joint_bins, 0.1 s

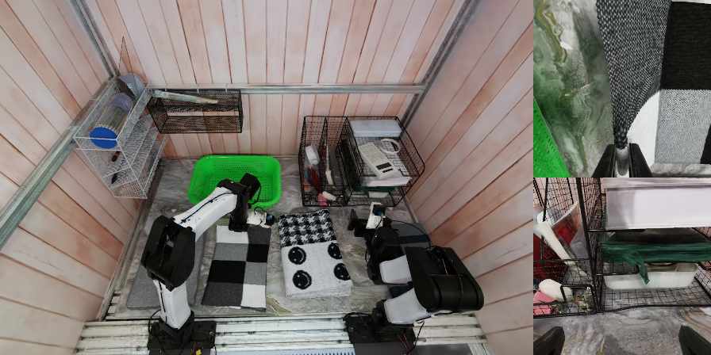R joints -3 88 10 69 4 1, 356 -332 102, 97 -11 -19, -12 -99 0, 88. L joints -29 108 85 -63 -2 68, 324 127 83, 8 -1 -100, -99 12 -8, 9. Camera -102 48 885, 63 -1 -77, -2 -100 0

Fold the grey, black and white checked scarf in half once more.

128 128 128 128 128 128 255 120 110 115 128 124 121 1
